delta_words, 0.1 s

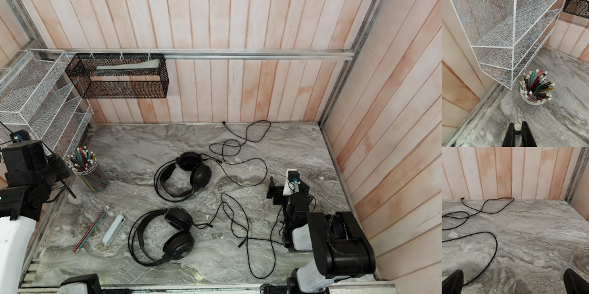R 238 782 480, 3 20 98, 100 -1 -3, 94. L -478 572 399, -46 54 70, 84 0 55, 7. Camera 889, 0 78 63, 100 -1 0

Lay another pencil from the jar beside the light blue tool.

R right 0 L right 11 down 37 near 8 tipnear 14 cw 6 close 4
